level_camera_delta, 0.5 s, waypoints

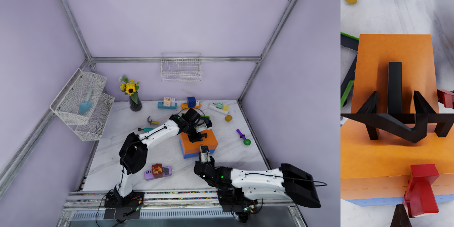R 176 785 337, -14 48 87, 99 -1 16, 0. L 174 717 426, 60 79 12, 19 0 -98, 47. Camera 874, 0 77 64, 100 0 0

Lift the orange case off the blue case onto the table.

R497509498497495500500 L500503501500499501453
